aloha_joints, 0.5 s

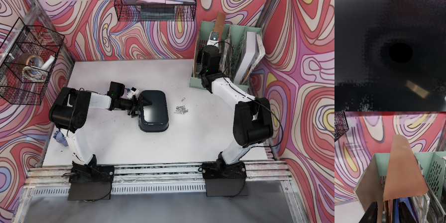R joints 15 92 66 17 27 6, 499 -257 301, 96 -23 -14, -23 -97 -3, 28. L joints -17 110 52 2 57 -40, 328 62 57, 6 -88 -46, 7 -46 89, 91. Camera -187 -44 882, 51 -1 -86, -3 -100 -1
[-0.290, 1.923, 0.902, 0.030, 0.989, -0.701, 0.99, 0.256, 1.609, 1.150, 0.305, 0.467, 0.098, 0.30]

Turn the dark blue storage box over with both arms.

[-0.290, 1.923, 0.902, 0.030, 0.989, -0.701, 1.00, 0.358, 1.711, 1.269, 0.268, 0.558, 0.014, 0.31]
